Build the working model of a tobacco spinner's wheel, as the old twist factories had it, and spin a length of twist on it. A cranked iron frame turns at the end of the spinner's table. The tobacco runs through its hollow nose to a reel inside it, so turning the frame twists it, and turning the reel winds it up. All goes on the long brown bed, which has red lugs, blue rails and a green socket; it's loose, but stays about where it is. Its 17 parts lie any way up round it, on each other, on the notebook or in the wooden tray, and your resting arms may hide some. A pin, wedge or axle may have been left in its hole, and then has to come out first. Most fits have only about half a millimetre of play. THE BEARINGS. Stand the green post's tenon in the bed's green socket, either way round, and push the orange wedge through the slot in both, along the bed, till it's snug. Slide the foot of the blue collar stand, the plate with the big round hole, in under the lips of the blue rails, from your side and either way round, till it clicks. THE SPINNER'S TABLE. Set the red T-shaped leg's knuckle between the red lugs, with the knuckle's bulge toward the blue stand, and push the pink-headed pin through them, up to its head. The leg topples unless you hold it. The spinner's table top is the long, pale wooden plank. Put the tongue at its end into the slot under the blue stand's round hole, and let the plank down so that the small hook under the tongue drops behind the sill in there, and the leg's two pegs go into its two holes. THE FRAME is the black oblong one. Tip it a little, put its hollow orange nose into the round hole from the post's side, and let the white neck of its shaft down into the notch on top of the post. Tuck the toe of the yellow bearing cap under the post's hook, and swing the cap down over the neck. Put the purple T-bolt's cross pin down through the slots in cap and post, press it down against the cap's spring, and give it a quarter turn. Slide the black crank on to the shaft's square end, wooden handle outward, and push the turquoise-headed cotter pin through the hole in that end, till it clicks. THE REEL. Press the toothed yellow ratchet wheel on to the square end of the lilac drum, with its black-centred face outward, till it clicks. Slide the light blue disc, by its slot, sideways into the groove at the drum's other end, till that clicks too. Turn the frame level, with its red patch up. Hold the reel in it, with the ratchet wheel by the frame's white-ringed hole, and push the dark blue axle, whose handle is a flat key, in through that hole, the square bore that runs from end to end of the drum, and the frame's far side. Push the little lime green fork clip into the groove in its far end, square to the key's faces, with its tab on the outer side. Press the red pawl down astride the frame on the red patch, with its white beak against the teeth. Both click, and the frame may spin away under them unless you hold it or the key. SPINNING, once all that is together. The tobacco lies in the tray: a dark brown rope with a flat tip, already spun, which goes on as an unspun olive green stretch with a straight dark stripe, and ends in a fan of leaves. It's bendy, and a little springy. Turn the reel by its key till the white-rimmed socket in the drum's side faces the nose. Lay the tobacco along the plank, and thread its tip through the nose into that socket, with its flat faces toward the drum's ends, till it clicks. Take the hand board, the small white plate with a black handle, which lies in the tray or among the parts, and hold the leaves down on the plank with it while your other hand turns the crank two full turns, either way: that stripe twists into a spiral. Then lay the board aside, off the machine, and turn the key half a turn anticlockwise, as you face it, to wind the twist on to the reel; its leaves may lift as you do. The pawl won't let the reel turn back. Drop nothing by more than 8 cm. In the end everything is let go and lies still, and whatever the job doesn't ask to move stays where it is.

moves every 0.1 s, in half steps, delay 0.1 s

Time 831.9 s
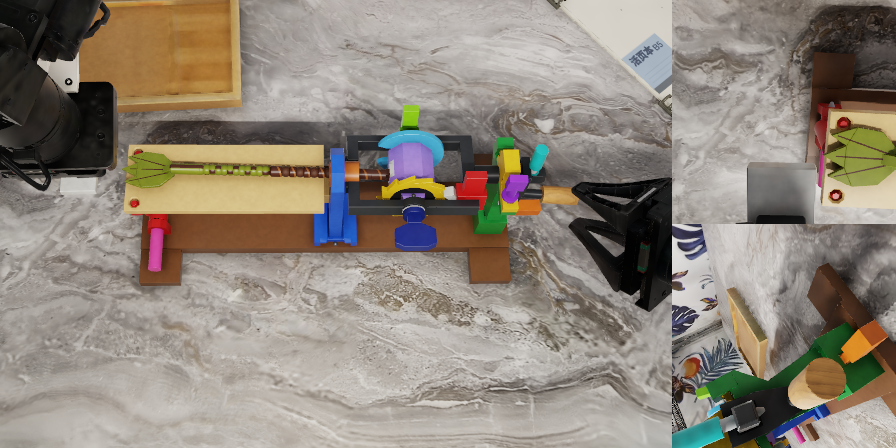C569 R559682325436550558515583446036 L450669330500597523600500502021

R485512483486518473500 L450566508
R489514483487520475500 L463570512504506495490
R492514484489522474500 L470576511506508495490
R500518487490522480500 L482554514508506494490
R502522486490524480500 L481554516509506495490
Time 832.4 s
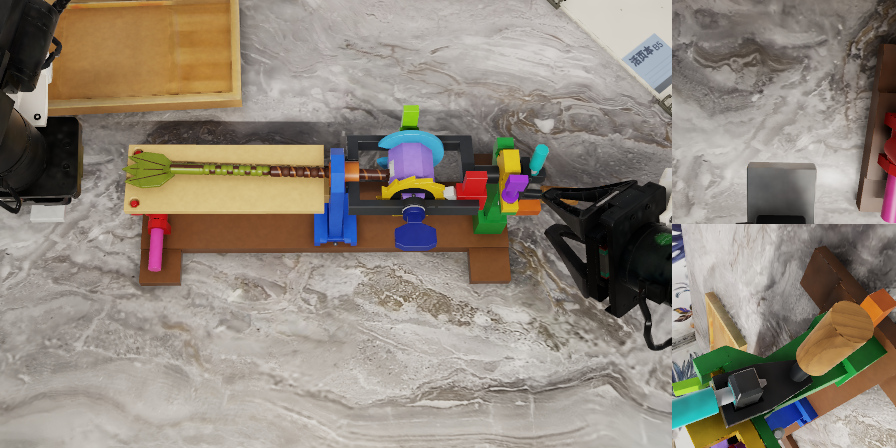C569 R553681323445558559525580445036 L440683329498598519600501503021

R501524484492524480500 L481560519509506495490
R496524479494524479500 L471580513506504495490
R504524482494522483500 L476566510504502495490
R504524482497526481500 L486570512504504495490
R497524481501530479500 L495574512504504495490
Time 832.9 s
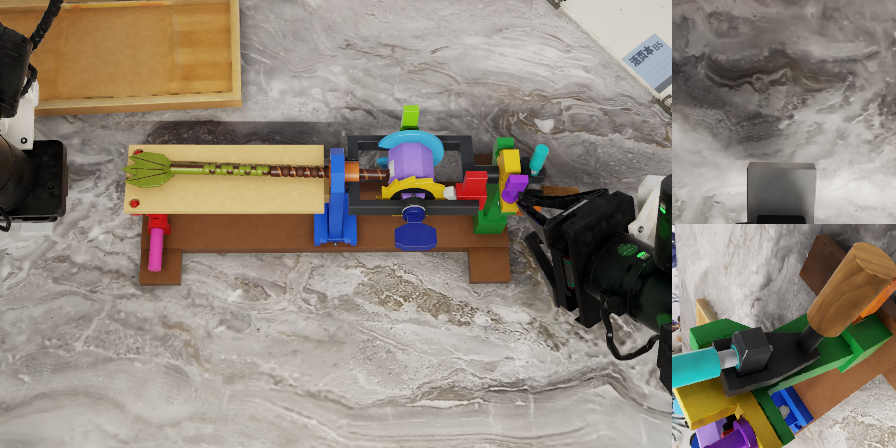C569 R548680321454562563529578445036 L435694331499598522600500503021

R486522478506530477500 L497560508503504496490
R494516483513536477500 L498540505
R503510492519542481500 L502516508
R507506496523544484500 L502512504
R506500499529546490500 L501514497
